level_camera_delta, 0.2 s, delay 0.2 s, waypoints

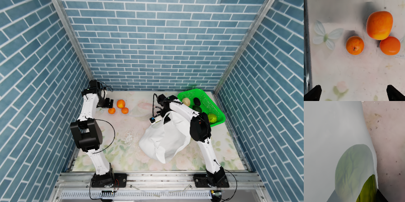R 77 837 478, -30 94 -17, -52 -1 85, 41. L -318 725 549, -1 93 36, 100 0 0, 94. Camera 889, 2 77 64, 100 -2 0

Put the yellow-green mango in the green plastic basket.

R551405516498557500459 L501500500500499500501
